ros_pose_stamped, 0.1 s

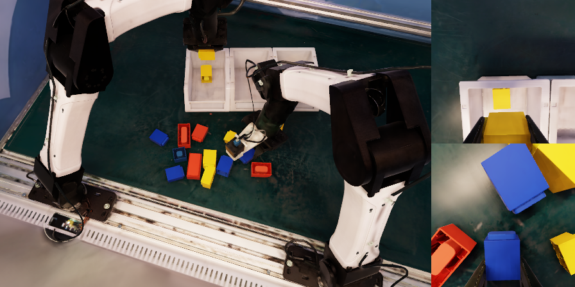R 241 -76 17, -28 20 -94, 58 82 0, 31. L 447 108 121, 31 9 -95, 28 -96 0, 42. Camera -87 -78 699, 42 13 -90, 28 -96 -1
right_pose: {position: {x: 0.2414, y: -0.0763, z: 0.0174}, orientation: {x: -0.298, y: -0.939, z: -0.053, w: 0.165}}
right_gripper: {position: 0.0310}
left_pose: {position: {x: 0.4472, y: 0.1077, z: 0.1212}, orientation: {x: -0.976, y: -0.141, z: -0.163, w: 0.022}}
left_gripper: {position: 0.0419}

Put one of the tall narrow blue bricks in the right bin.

right_pose: {position: {x: 0.2419, y: -0.0769, z: 0.0154}, orientation: {x: -0.298, y: -0.939, z: -0.053, w: 0.165}}
right_gripper: {position: 0.0000}
left_gripper: {position: 0.0000}
